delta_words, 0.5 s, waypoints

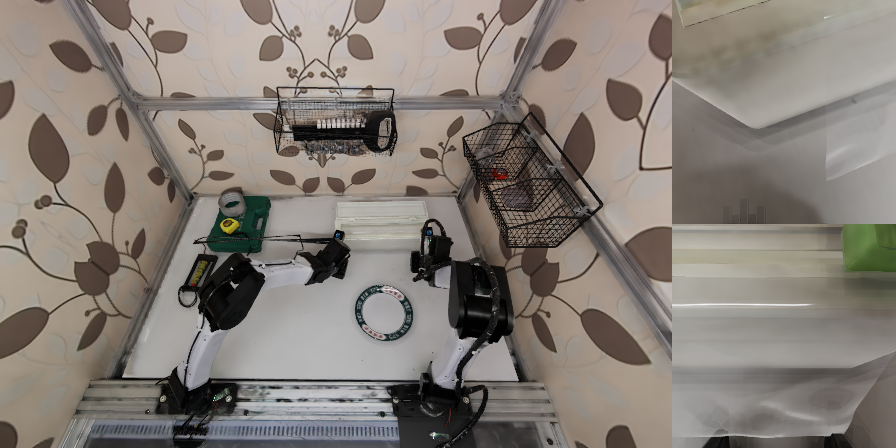R 281 862 539, -1 71 71, 100 1 1, 41. L -10 867 522, 20 78 59, 94 1 -33, 28. Camera 881, -1 78 62, 100 1 0

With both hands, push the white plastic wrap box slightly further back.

R left 1 up 14 away 9 tipaway 2 ccw 1 open 1 L right 33 up 21 away 8 tipaway 4 tipright 2 close 1
